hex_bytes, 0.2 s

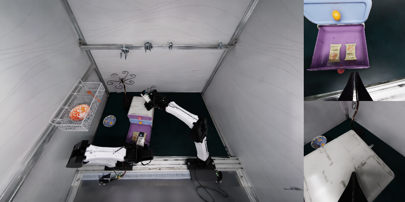R -48 663 514, -53 68 51, 69 0 72, 0. L -72 791 234, 12 74 66, 98 1 -18, 2. Camera 903, 0 77 64, 100 0 0

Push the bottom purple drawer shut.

7FE7F97FE800800800FFF6828B08957546A4811FFF
